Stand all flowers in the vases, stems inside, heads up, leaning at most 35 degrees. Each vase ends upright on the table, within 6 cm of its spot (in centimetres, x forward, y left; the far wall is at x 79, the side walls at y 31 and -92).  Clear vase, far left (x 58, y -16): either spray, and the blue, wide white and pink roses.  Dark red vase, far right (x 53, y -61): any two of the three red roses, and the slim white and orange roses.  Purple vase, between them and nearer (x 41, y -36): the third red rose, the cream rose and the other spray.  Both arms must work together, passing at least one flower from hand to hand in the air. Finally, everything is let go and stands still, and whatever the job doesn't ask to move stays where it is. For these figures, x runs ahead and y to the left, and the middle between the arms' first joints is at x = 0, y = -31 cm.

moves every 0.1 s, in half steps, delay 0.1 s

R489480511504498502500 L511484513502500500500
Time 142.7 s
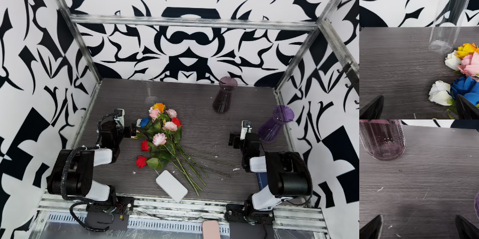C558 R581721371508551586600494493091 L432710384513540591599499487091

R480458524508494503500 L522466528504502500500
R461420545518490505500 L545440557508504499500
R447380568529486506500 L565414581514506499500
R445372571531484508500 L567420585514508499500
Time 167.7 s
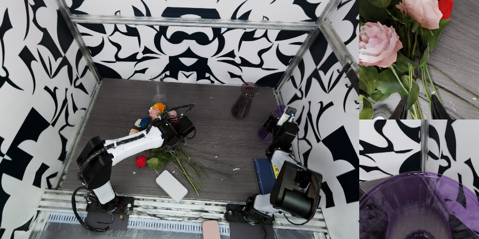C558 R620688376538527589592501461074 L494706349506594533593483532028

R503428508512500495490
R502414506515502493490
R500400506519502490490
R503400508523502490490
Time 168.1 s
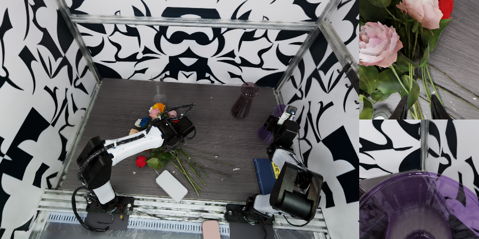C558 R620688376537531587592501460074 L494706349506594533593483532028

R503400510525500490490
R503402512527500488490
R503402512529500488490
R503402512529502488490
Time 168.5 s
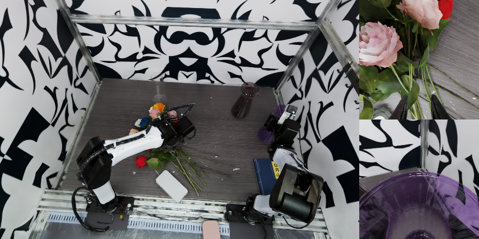C558 R620688376537533587592501460074 L494706349506594533593483532028

R505400510529502488490
R505402510529502488490
R503400512529500488490
R503400512529500488490
R503400512529502488490
R505400512529502488490
R505400512529502488490
R503400512529500488490
R503402512529500488490
R503400512529500488490
R503400512529502488490
R505402512529502488490
R505402512529502488490
R503402512529500488490
R503402512529500488490
R503402512529500488490
R505400512529502488490
R505402512529502488490
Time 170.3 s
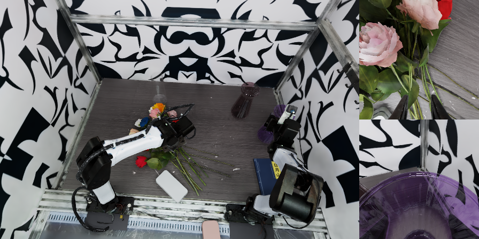C558 R620688376537533587592501460074 L494706349506594533593482532028

R505404512529502488490
R503406512529500488490
R503408512529500488490
R503408512529500488490
R503394512531500486490
R503380512535500485490
R485362513537496485490
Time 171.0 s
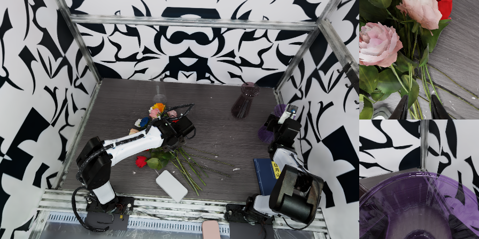C558 R620687376537532587592501460074 L494706349506594533593482532028

R467350515539492483490
R439356517537484485490
R419370518535478487490
R419390516529478490490
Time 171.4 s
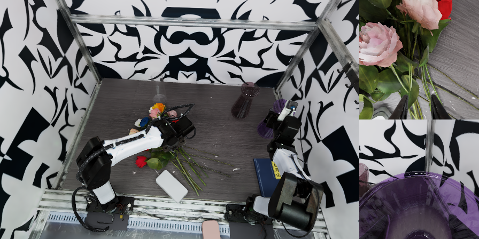C558 R612677377532525591594501467074 L494706349506594533593482532028

R417402515525476492490
R415406515526476494490
R409404515528474494490
R405398516530474494490
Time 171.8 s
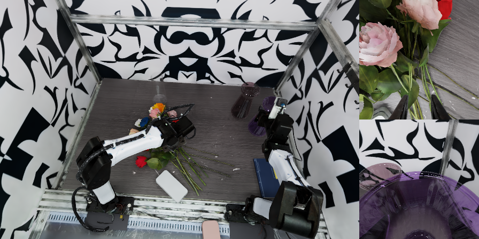C558 R599676378520527594598501479074 L494706349506594533593482532028

R405394514530472496490
R409392513530474496490
R409390513530474498490
R407392513530474498490
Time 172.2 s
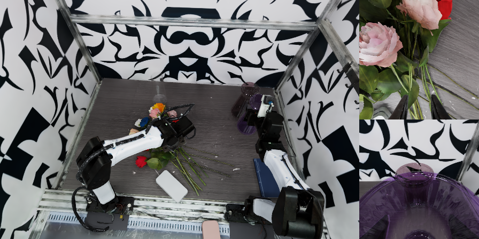C558 R584673380506527596600501493074 L494706349506594533593482532028

R407394513530474500490
R407398513530474500490
R407402513530474500490
R407408515528476502490
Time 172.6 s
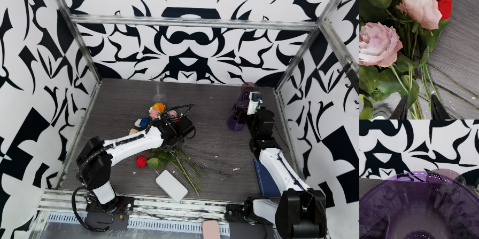C558 R570669381493525597600501507074 L494706349506594533593482532028

R405418520526478502490
R406430524524478504490
R410440525524480504490
R412442525525482506490
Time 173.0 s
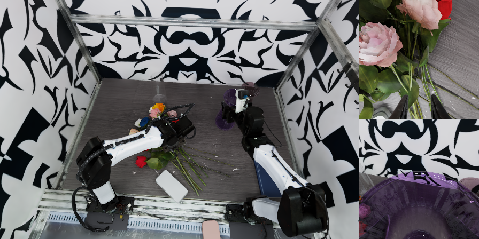C558 R553671383478527594597501522074 L494706349506594533593482532028

R412434527529484506490
R410422531533486509490
R410420533537486511490
R414422533537486513490
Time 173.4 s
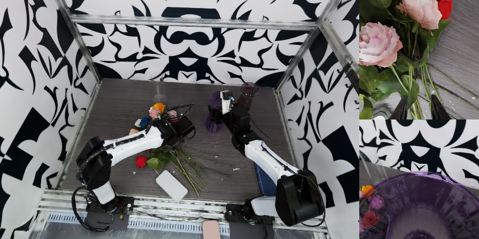C558 R540675384470530590595501531074 L494706349506594533593482532028

R434422529537490513490
R452438526535494513490
R466450525535498513490
R478466520533500513490
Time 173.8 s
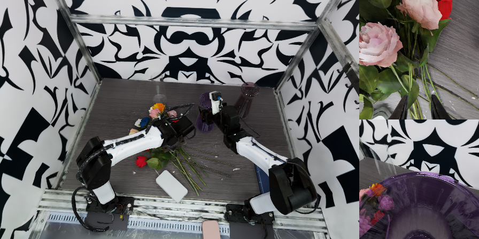C558 R532679386465529589593501537074 L494706349506594533593482532028

R485486513527500512490
R492502505519502509490
R494504504515502507490
R494484506517502507490
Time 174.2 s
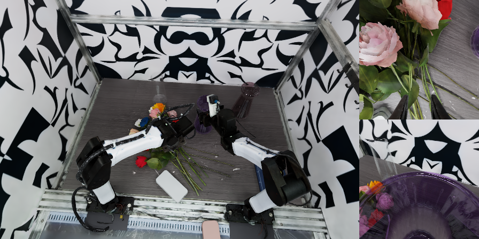C558 R531688387465532588593500537074 L494706349506594533593482532028

R494476506519500509490
R494484504515500507490
R494492504512500505490
R496498502508500503490
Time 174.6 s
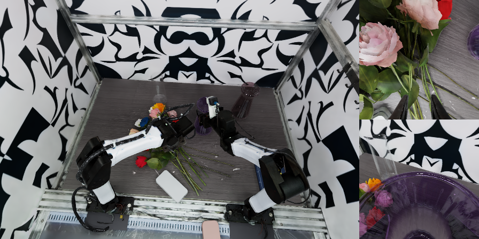C558 R531688387465530589593500537074 L494706349506594533593482532028

R496502500508500503490
R496508500506500504490
R498514500504500502490
R498518498502500502490
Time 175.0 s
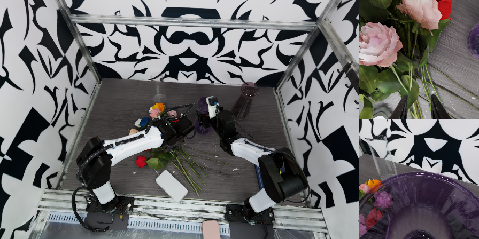C558 R531688387464529589593500537074 L494706349506594533593482532028

R498524498500500500490
R500524496
R500524496
R500524496
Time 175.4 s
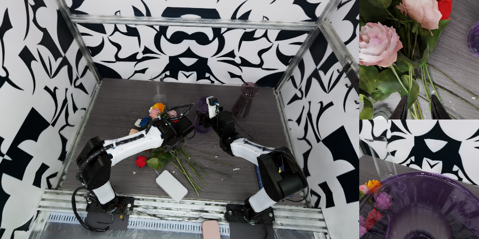C558 R531688387464528589593500537074 L494706349506594533593482532028

R500524496
R500524496
R500524496
R500524496
R500522496
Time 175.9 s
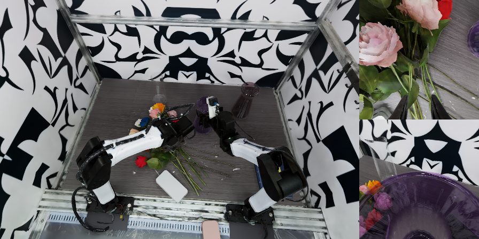C558 R531688388464526590593500537074 L494706349506594533593482532028

R500522496
R500522494494500498490
R500522494492500499490
R500522494492500499490
